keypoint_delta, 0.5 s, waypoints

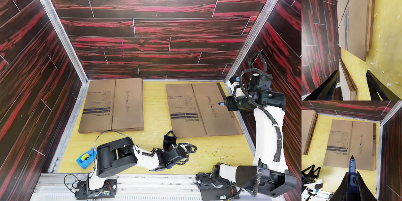R 368 576 424, -9 82 56, 99 0 15, 18. L 111 807 354, 22 39 89, 1 92 -40, 64. Camera 874, 0 79 61, 100 1 0

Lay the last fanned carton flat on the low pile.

R500501500517500502482500497 L507527500489503502488494504
